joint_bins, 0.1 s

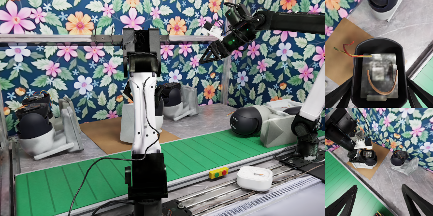R joints 20 74 80 -41 -13 -9, 350 -148 316, 67 47 -58, 57 -82 0, 95. L joints -23 125 120 -60 13 27, 459 56 154, 27 -37 -89, -80 -59 0, 96. Camera -436 544 411, 81 -51 -27, -53 -85 1

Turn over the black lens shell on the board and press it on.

128 128 128 128 128 128 255 128 128 127 128 128 128 255
